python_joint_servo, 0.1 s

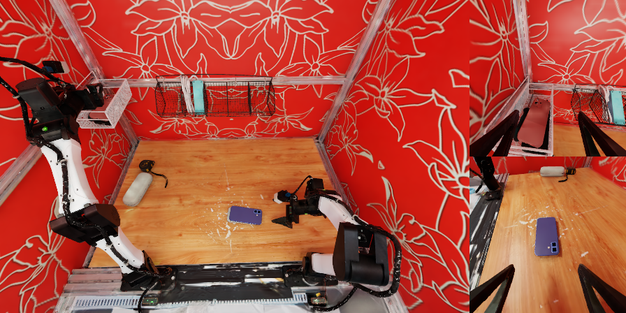R joints -8 76 39 -48 -56 -84, 221 -192 105, 17 82 -55, 98 -20 0, 93. L joints 26 104 132 -31 22 1, 476 470 525, 100 6 -4, 6 -100 1, 85. Camera -131 -14 866, 65 -1 -76, -2 -100 0
right.servo_j([-0.136, 1.334, 0.686, -0.842, -0.981, -1.465])
right.gripper.move(0.093)
left.servo_j([0.454, 1.820, 2.298, -0.537, 0.388, 0.024])
left.gripper.move(0.085)

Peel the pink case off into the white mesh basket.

left.servo_j([0.421, 1.661, 2.161, -0.658, 0.280, 0.050])
left.gripper.move(0.086)
